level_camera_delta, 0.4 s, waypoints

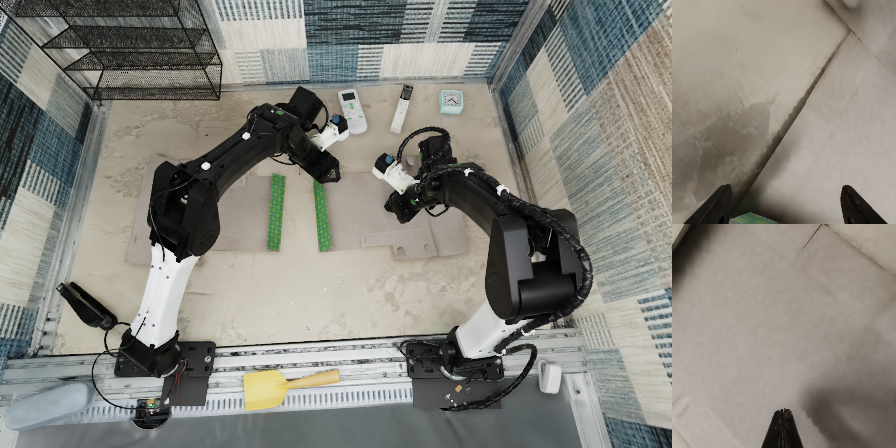R 133 770 355, -46 87 17, 67 22 71, 0. L -17 763 448, 47 88 5, 62 -29 -73, 66. Camera 807, 1 93 37, 100 -1 0

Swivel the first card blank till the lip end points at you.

R500500499501500500500 L499495500501500500499
